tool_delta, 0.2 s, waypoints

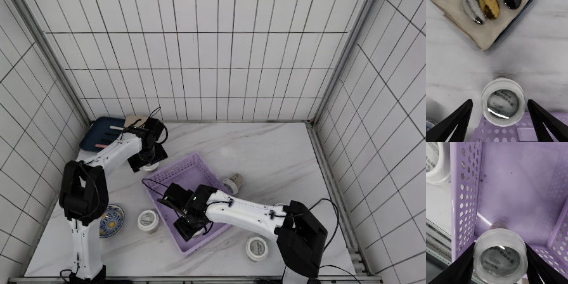R -68 790 298, -14 98 15, 73 0 68, 71. L -267 810 561, -19 95 26, 85 2 53, 92. Camera 889, 0 77 64, 100 0 0

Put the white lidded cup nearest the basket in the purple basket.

R500498529501503500495 L499504516500502499500
